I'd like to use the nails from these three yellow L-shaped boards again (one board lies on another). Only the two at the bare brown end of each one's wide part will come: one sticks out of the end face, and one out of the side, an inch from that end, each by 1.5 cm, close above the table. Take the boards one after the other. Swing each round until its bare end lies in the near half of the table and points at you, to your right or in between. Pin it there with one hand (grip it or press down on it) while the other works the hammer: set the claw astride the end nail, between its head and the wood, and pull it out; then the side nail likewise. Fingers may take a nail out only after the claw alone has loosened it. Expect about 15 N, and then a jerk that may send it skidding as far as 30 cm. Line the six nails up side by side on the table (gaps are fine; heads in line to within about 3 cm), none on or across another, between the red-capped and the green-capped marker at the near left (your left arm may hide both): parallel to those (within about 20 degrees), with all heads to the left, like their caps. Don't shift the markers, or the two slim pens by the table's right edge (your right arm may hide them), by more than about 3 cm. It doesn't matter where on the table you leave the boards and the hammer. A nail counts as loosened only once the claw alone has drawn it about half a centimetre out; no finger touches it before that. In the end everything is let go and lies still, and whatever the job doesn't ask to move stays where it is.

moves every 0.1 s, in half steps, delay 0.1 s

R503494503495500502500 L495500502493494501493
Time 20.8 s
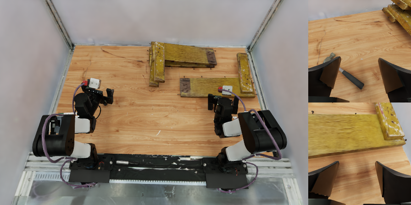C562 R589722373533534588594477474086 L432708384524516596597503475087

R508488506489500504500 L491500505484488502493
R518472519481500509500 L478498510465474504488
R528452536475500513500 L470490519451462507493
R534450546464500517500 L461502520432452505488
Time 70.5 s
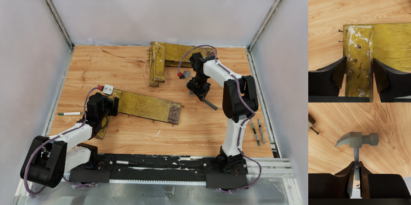C562 R559721377499600501566500575010 L441721369520550585597505475058

R499516502 L500472520521492492490
R499514502 L500472515519492491490
R500510500 L501472513517494490490
L501472512516494489490
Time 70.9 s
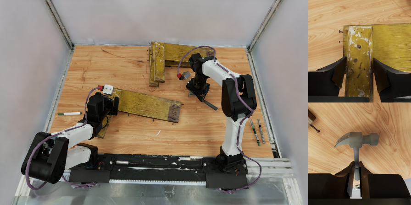C562 R559724378500600498565501576010 L441721370519548586597506475058

L501472512516494489490
L501472512516494489490
L501472512516494489490
L501472512515494491490
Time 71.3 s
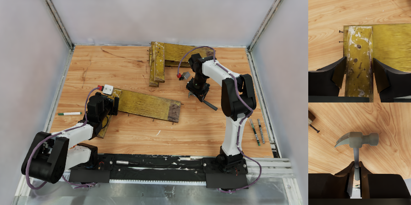C562 R559724378500600498565501576010 L441721370519547586597506475058

L501474512515494491490
L501474512515494491490
L501474512513494490490
L501474512510494491490
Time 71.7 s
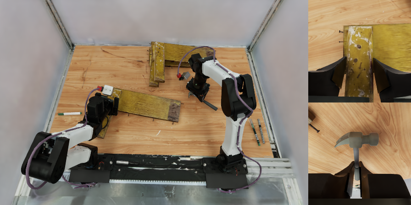C562 R559724378500600498565501576010 L441721370519546587597506476058

L501474512510496491490
L503474512510496491490
L504476511510498493490
L506476511510498493490
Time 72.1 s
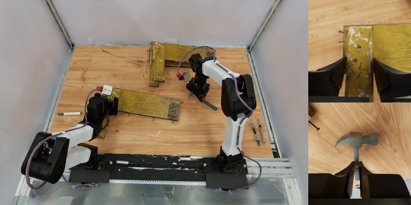C562 R559724378500600498565501576010 L440721370517546587598505478058

L506476511509500495490
L506476511509502495490
L508478512510502498490
L508478512510502498490
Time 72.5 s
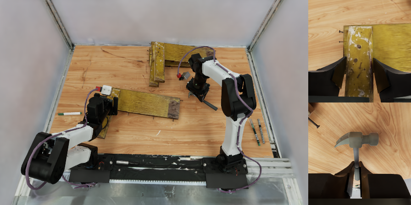C562 R559724378500600498565501576010 L440721370516545588598504480058

L506478511510502498490
R496502500 L503488503504504502490
R492504499 L500500496497504503490
R482512496 L491526476481506513490
R473518492500504500491 L483552460467508520490
R464526488 L475578443454510530490
R456532487 L471602428441512535490
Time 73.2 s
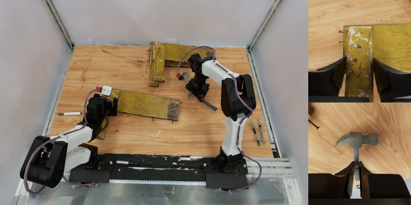C562 R557724377500600498566501575010 L439721368516548586598506479058

R464532488 L469612423437512538490
R472532490 L466620415436512540490
R484528493 L466618415439512539490
R490526493 L462616413442512538490
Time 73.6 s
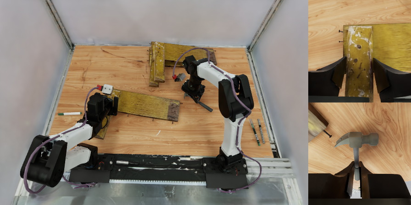C562 R552725376500600500566501575010 L440721369516551584597505478058

R493524495 L460614412442512538490
R494524493 L460612412444512538490
R493522495 L463612411444512538490
R494522493 L463614411444512538490
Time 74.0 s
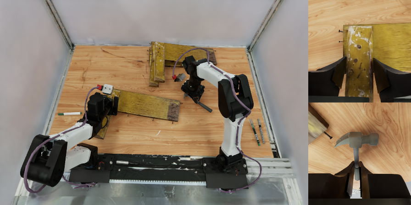C562 R552726376500600500567501575010 L440721369516551584597505478058

R494520493 L462608413444512537490
R496514494 L461608415446510537490
R498504499 L462608413446510537490
L462608413446512537490
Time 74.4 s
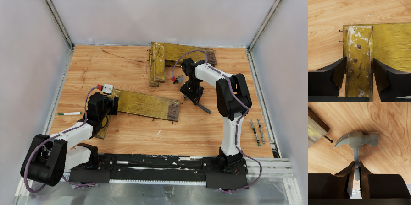C562 R552729375500600497567502575010 L440721369516551584597505478058

L460608412446510537490
L460608412446510537490
R495500507 L460608412446510537490
R489502510503498499491 L460608412446510537490
R485506513 L460608412446510537490
R481504518 L460608412446510537490
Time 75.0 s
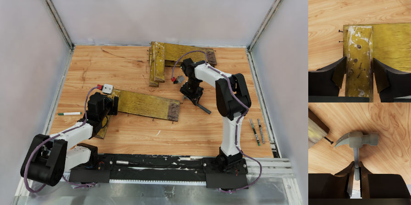C562 R551730375501600497566502575010 L440721369516551584597505478058

R484504512 L460608412446510537490
R487504505 L460608412446510537490
R491504496 L460608412446510537490
R493504486 L460608412446510537490
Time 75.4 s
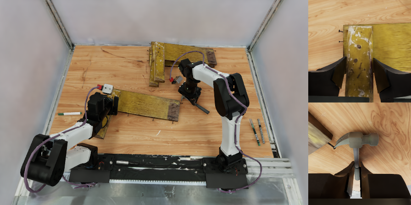C562 R549730376501600499566500575010 L440721369516551584597505478058

R496502479 L460608412446510537490
R497500472 L460608412446510537490
R498496466 L460608412446510537490
R495494463 L460608412446510537490
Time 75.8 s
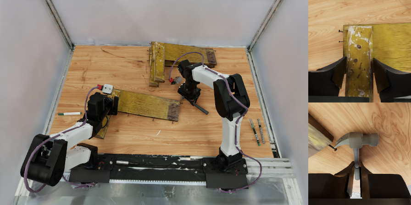C562 R549731375501600501566498575010 L440721369516551584597505478058

R497492463 L460608412446510537490
R496492465 L460608412446510537490
R498492471 L460608412446510537490
R496492470 L460608412446510537490
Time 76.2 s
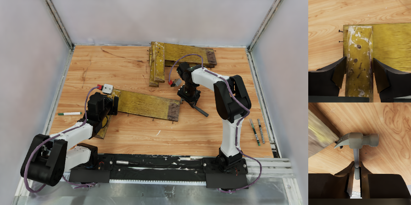C562 R548731372502600501566498575010 L440721369516551584597505478058

R496490465 L460608412446510537490
R496490465 L460608412446510537490
R495490467495496502491 L460608412446510537490
R496490470494496504491 L459608414446510537490
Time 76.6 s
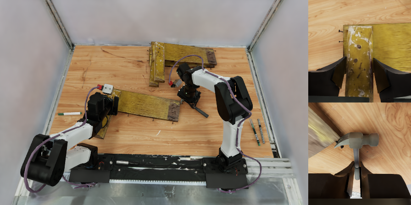C562 R548731371502600503567496574010 L440721369517551584597505477058

R495490472492496503491 L459608414446510537490
R495488472492496503491 L459608414446510537490
R500500500500500500491 L458608413446510537490
L458608413446510537490
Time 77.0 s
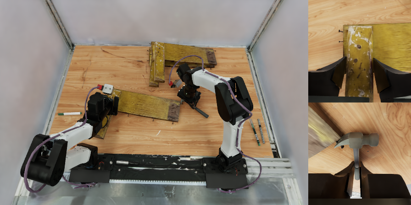C562 R548731371502600503567496574010 L440721369517551584597505477058

L458608413446508537490
L460608412446510537490
L460608412446510537490
L458608413446508537490
L458608413446508537490
L458608413446508537490
L458608413446508537490
L458608413446508537490
L458608413446508537490
L458608413446508537490
R498500499497494501491 L458608413446508537490
R497500497495488502491 L458608413446508537490
R498500495493476501491 L458608413446508537490
R496500494492464503491 L458608413446508537490
R498500499492456503491 L458608413446508537490
R499498502492450503491 L458608413446508537490
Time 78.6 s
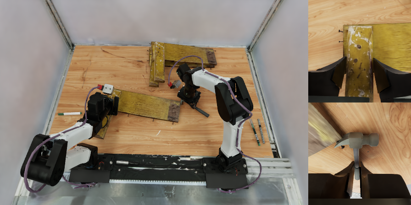C562 R549731371502600503560496580010 L440721369517551584597505477058

R499500506492446503491 L458608413446508537490
R498500510492444503491 L458608413446508537490
R494500513492446503491 L458608413446508537490
R494500515490448502491 L456608413446506537490
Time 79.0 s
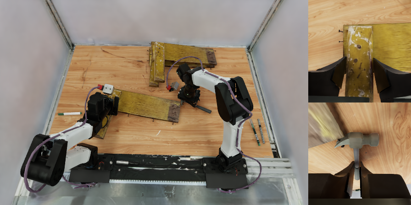C562 R550730373503600503542496591010 L441721369518551584597505476058

R492500514491452505491 L455608414446506537490
R491500511491454505491 L455608414446506537490
R489502510491456505491 L455608414446506537490
R488502512491458505491 L455608414446506537490
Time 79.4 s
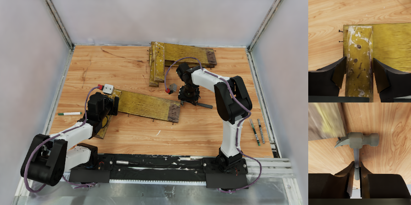C562 R550730375504600503526496596010 L441721369518551584597506476058

R487502514491458505491 L455608414446506537490
R486502516493456506491 L455608414446506537490
R487502518492454508491 L455608414446506537490
R487502520492454508491 L455608414446506537490
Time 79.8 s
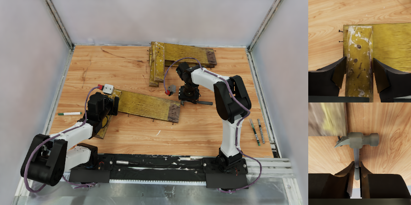C562 R550730378504600502510497599010 L441721369518551584597506476058

R487502520492458508491 L455608414446506537490
R487502518492462508491 L455608414446506537490
R492500514492472508491 L455608414446506537490
R497500512492482508491 L455608414446506537490
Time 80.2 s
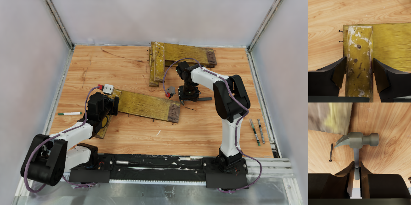C562 R549730381504600502493498600010 L441721369518551584597506476058

R503500499492504508491 L455608414446506537490
R509500491493522506491 L455608414446506537490
R514500482495538507491 L455608414446506537490
R521498477496550505491 L455608414446506537490
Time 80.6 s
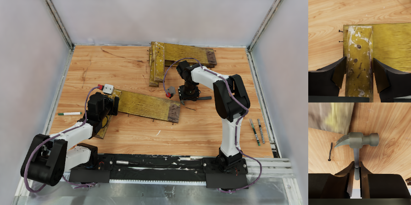C562 R549730380502600501496499600010 L441721369518551584597506476058

R524498471496556505491 L455608414446506537490
R528498471498558504491 L455608414446506537490
R535496470499558502491 L455608414446506537490
R539494471500556500491 L455608414446506537490
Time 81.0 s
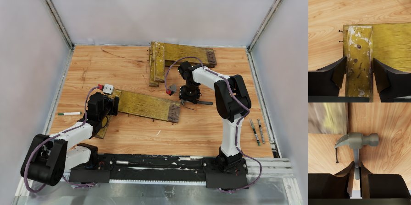C562 R551731376500600498519502598010 L441721369518551584597506476058

R537494490503548499491 L455608414446506537490
R534494508504540500491 L455608414446506537490
R529494533504528500491 L455608414446506537490
R525494553504520500491 L455608414446506537490
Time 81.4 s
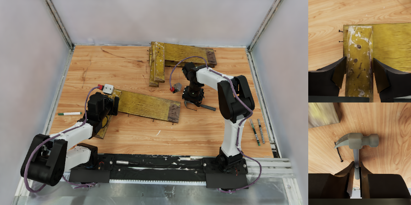C562 R556731374501600497537503593010 L441721369518551584597506476058

R520494559504512500491 L455608414446506537490
R515496559504508500491 L455608414446506537490
R515498535 L455608414446506537490
R514496522 L455608414446506537490
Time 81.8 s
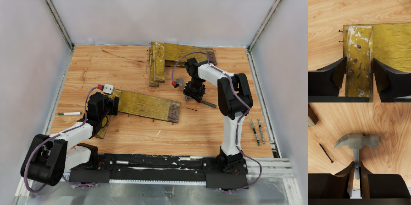C562 R557731380500600498541501591010 L441721369518551584597506476058

R513496515 L455608414446506537490
R512496516 L455608414446506537490
R512496518 L455608414446506537490
R512496518 L455608414446506537490
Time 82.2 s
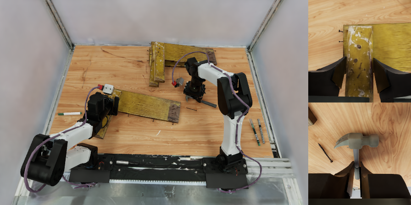C562 R557730380500600497541502591010 L441721369518551584597506476058

R510498517 L455608414446506537490
R507500510 L455608414446506537490
R505500504 L455608414446506537490
R501500503 L455608414446506537490
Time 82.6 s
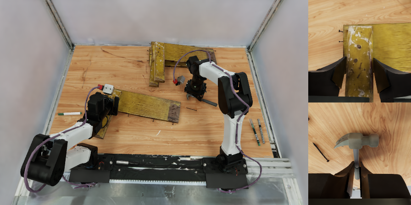C562 R558730382500600498543501590010 L441721369518551584597506476058

L455608414446506537490
L455608414446506537490
L455608414446506537490
L455608414446506537490
L455608414446506537490
R502494501 L455608414446506537490
R501486503 L455608414446506537490
R496472498500506500491 L455608414446506537490
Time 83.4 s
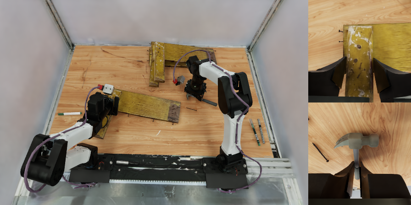C562 R558730382500600499542501591010 L441721369518551584597506476058

R492460492500514500491 L455608414446506537490
R475464458500542500491 L455608414446506537490
R459468425500570500491 L455608414446506537490
R441472391502598501491 L455608414446506537490
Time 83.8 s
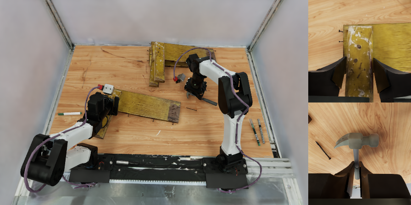C562 R557727380500600498554502584010 L441721369518551584597506476058

R424474366503614499491 L455608414446506537490
R417476362506628501491 L455608414446506537490
R414484368508636501491 L455608414446506537490
R415490370508640501491 L455608414446506537490
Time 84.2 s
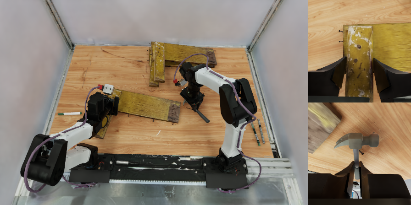C562 R547724358502600495588500548010 L441721369518551584597506476058

R414494374508644501491 L455608414446506537490
R413496376510644502491 L455608414446506537490
R413498376510646502491 L455608414446506537490
R418502389508640501491 L455608414446506537490
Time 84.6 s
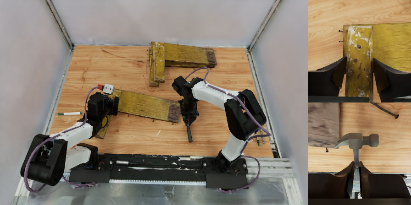C562 R537723338503600496600497491010 L441721369518551584597506476058

R422508400508634501491 L455608414446506537490
R440522438505608502491 L455608414446506537490
R459534473505584502491 L455608414446506537490
R478534505505556502491 L456608413446506537490
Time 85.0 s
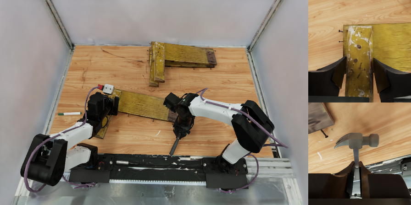C562 R527725324503600497584496446010 L441721369518551584597506476058

R486530516505536502491 L455608414446506537490
R495526511502520501491 L455608414446506537490
R503522503501512498491 L455608414446506537490
R507518499501508498491 L455608414446506537490
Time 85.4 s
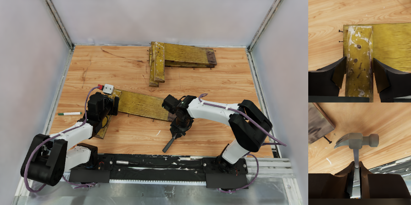C562 R524727326501600499577499437010 L441721369518551584597506476058

R508514497501508498491 L455608414446506537490
R510514498499506497491 L455608414446506537490
R511514496499506497491 L455608414446506537490
R511512496 L455608414446506537490
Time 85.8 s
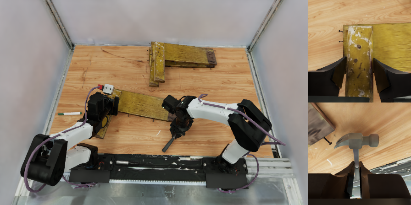C562 R524728326501600499576499435010 L441721369518551584597506476058

R508510497 L455608414446506537490
R503504499 L455608414446506537490
L455608414446506537490
L455608414446506537490
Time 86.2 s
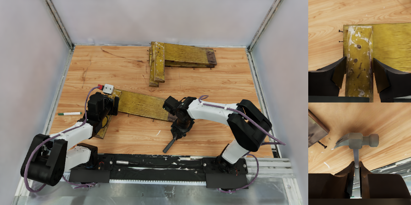C562 R525729326502600498575498434010 L441721369518551584597506476058

L455608414446506537490
L455608414446506537490
L455608414446506537490
R497502507 L455608414446506537490
R492506512 L455608414446506537490
R488508517 L455608414446506537490
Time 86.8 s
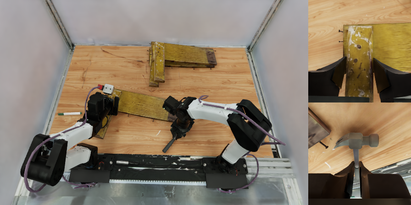C562 R525729326502600498575498434010 L441721369518551584597506476058

R481506522 L455608414446506537490
R474500524 L455608414446506537490
R471498520 L455608414446506537490
R471496516 L456608413446506537490
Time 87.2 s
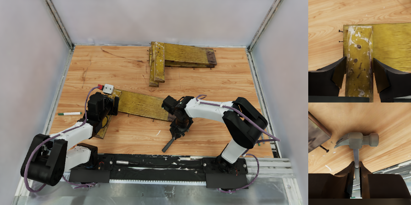C562 R524731327503600497575496434010 L441721369518551584597506476058

R468496512 L455608414446506537490
R468496514 L455608414446506537490
R464494512 L456608413446506537490
R463494510 L455608414446506537490
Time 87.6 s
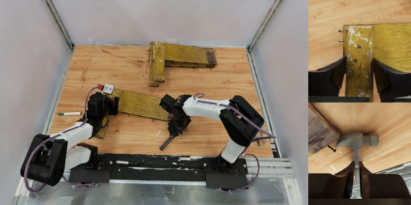C562 R521731329502600497574496433010 L441721369518551584597506476058

R464494508 L456608413446506537490
R466494507 L456608413446506537490
R467492505 L455608414446506537490
R472492505 L455608414446506537490
